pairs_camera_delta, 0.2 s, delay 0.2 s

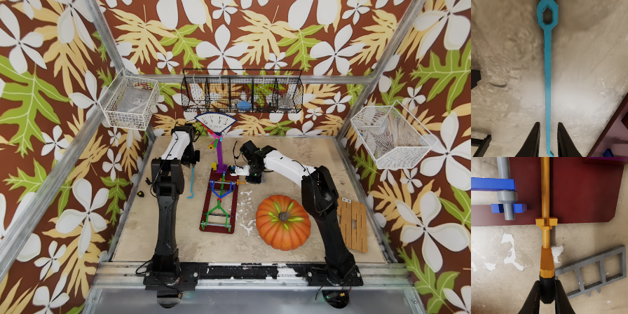R 74 109 960, -13 48 87, 10 -87 49, 14. L -229 48 1023, -3 63 78, 100 -5 8, 18. Camera 881, 0 -63 -78

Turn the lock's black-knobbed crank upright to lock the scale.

R: position x=+0 y=-5 z=+4 rotation rx=-3.4 ry=-1.1 rz=+0.4 grip=-1 | L: grip=+1
